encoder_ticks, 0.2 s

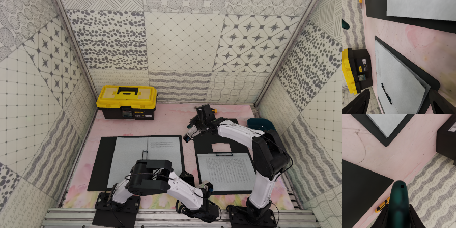R joints 35 105 75 -17 4 -112, 411 -30 132, 58 32 -75, 37 71 60, 26. L joints -95 118 70 -64 -55 -30, 115 4 62, 82 14 -55, -53 -17 -83, 85. Camera -208 67 902, 66 4 -75, 8 -100 3
2449,3247,2902,1852,2095,769,26,972,3392,2849,1324,1417,1702,85

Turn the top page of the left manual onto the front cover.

2449,3247,2902,1852,2095,769,0,978,3402,2825,1356,1415,1720,85
